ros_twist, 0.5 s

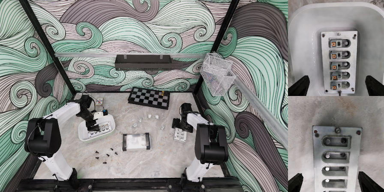R 340 -335 48, 26 -5 -96, -26 -96 -3, 90. L 346 249 86, 9 -24 -97, -93 -36 0, 91. Camera -123 -65 854, 69 -1 -72, 0 -100 1

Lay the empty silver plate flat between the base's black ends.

right_twist: {linear: {x: -0.001, y: -0.001, z: -0.001}, angular: {x: 0.00, y: 0.00, z: 0.00}}
right_gripper: {position: 0.091}
left_twist: {linear: {x: 0.000, y: 0.000, z: 0.000}, angular: {x: 0.00, y: 0.00, z: 0.00}}
left_gripper: {position: 0.091}
